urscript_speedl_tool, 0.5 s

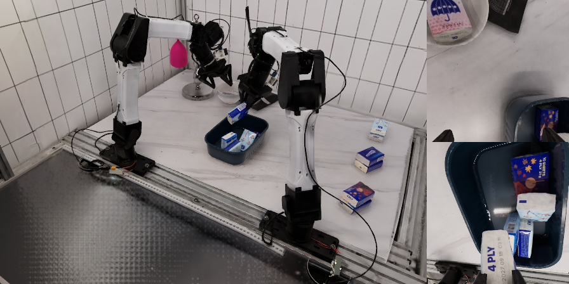R 111 543 949, -28 96 11, 67 27 -69, 18. L 35 563 1138, 47 87 11, 79 -36 -49, 75. Camera 718, 0 59 81, 100 -1 0

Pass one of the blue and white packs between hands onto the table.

speedl(in_tool([0.039, -0.042, 0.011, 0.36, -0.23, 0.06]), a=5) # right
rq_move(241) # right
speedl(in_tool([-0.075, 0.049, -0.051, -0.40, -0.07, 0.09]), a=5) # left
rq_move(40) # left
